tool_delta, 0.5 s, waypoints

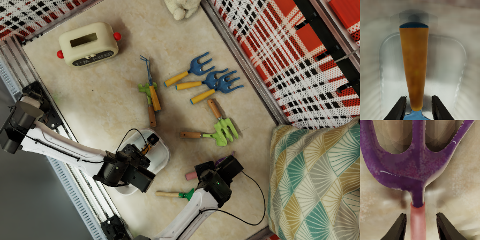R 98 868 -147, 0 100 -1, 30 -1 -95, 38. L -145 846 -80, 14 99 9, 71 -4 -70, 31. Camera 892, 0 100 6, 100 0 0

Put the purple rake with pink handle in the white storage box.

R498499511501499500501 L499498501501500500501
